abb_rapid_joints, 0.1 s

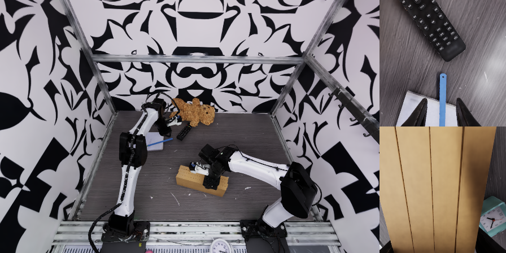R joints 47 91 64 -54 -3 -26, 204 -71 83, 5 15 -99, 96 -29 0, 78. L joints -13 141 133 -71 15 56, 496 147 73, 9 -28 -96, -94 -34 1, 38. Camera -123 53 885, 64 -4 -77, -2 -100 3
T_ROB_R: MoveAbsJ [47.1,91.4,64.0,-53.7,-3.5,-25.7], vmax, fine, tool0;
T_ROB_R: g_MoveTo 78.1;
T_ROB_L: MoveAbsJ [-13.1,141.0,132.9,-71.0,14.8,56.3], vmax, fine, tool0;
T_ROB_L: g_MoveTo 38.1;

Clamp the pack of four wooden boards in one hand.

T_ROB_R: MoveAbsJ [47.2,91.2,63.9,-54.5,-4.0,-26.1], vmax, fine, tool0;
T_ROB_R: g_MoveTo 77.9;
T_ROB_L: g_MoveTo 38.9;
